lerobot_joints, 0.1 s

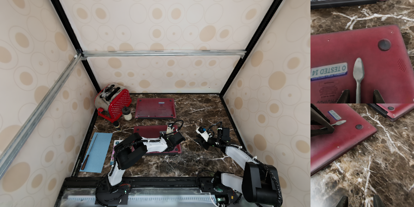R joints -7 71 25 -11 -42 -47, 267 -224 71, 48 62 -61, 79 -61 0, 33. L joints -60 115 68 -14 -33 -45, 300 -36 32, 67 -8 -74, -12 -99 0, 29. Camera -105 66 907, 63 0 -77, 0 -100 0
{"right_j1.pos": -7.1, "right_j2.pos": 70.9, "right_j3.pos": 24.9, "right_j4.pos": -11.0, "right_j5.pos": -42.5, "right_j6.pos": -47.0, "right_grip.pos": 35, "left_j1.pos": -59.6, "left_j2.pos": 115.2, "left_j3.pos": 67.6, "left_j4.pos": -13.9, "left_j5.pos": -32.9, "left_j6.pos": -44.9, "left_grip.pos": 31}

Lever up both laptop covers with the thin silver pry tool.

{"right_j1.pos": -7.1, "right_j2.pos": 70.9, "right_j3.pos": 24.9, "right_j4.pos": -11.0, "right_j5.pos": -42.5, "right_j6.pos": -47.0, "right_grip.pos": 36, "left_j1.pos": -59.3, "left_j2.pos": 115.6, "left_j3.pos": 67.5, "left_j4.pos": -14.4, "left_j5.pos": -32.2, "left_j6.pos": -45.1, "left_grip.pos": 32}
